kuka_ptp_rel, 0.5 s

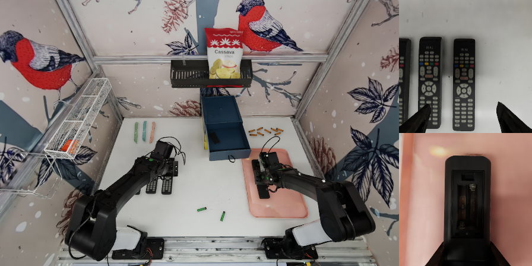R joints 14 85 37 -15 5 10, 306 -248 22, 43 2 -90, 2 -100 -1, 48. L joints -20 78 51 -36 -9 -18, 308 218 107, 46 1 -89, 0 -100 -1, 79. Camera -116 53 880, 64 1 -77, 0 -100 -1

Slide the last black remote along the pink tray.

R: PTP_REL {A1 -9.00, A2 -0.89, A3 -0.72, A4 0.14, A5 -3.92, A6 -7.76}
R: GRIP(29.7)
L: GRIP(79.7)
